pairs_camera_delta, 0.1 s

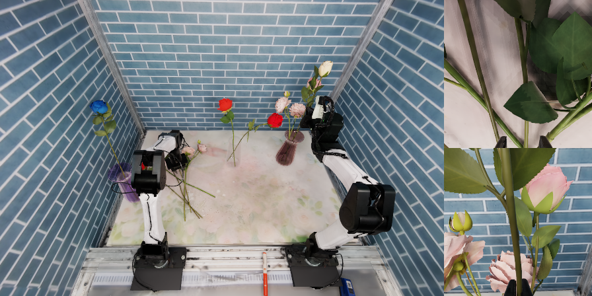R 391 -173 821, 1 -75 66, 100 2 1, 4. L -232 122 988, -1 66 75, 90 -31 29, 26. Camera 876, 1 -65 -76

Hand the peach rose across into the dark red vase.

R: position x=+12 y=+12 z=+3 rotation rx=+5.1 ry=-5.0 rz=+2.9 grip=-4 | L: position x=+1 y=+3 z=+11 rotation rx=+1.2 ry=+0.3 rz=-0.3 grip=-1
